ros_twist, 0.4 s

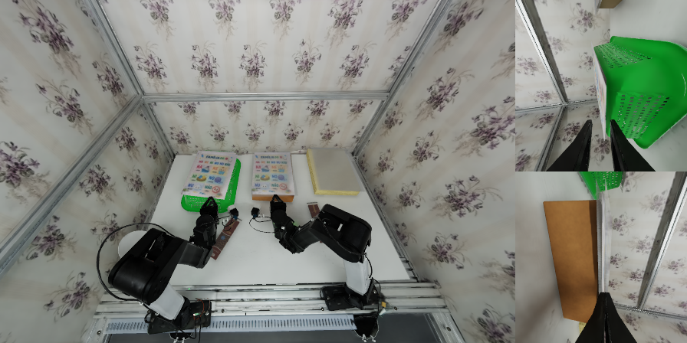R 393 -82 85, 99 -4 -14, 14 3 99, 2. L 383 204 114, 99 3 -14, -14 5 -99, 23. Camera -40 43 786, 65 -6 -76, -10 -99 0

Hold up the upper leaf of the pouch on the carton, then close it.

right_twist: {linear: {x: 0.000, y: 0.000, z: -0.001}, angular: {x: 0.00, y: -0.01, z: 0.01}}
right_gripper: {position: 0.000}
left_twist: {linear: {x: 0.000, y: -0.001, z: 0.002}, angular: {x: 0.00, y: -0.01, z: 0.00}}
left_gripper: {position: 0.024}
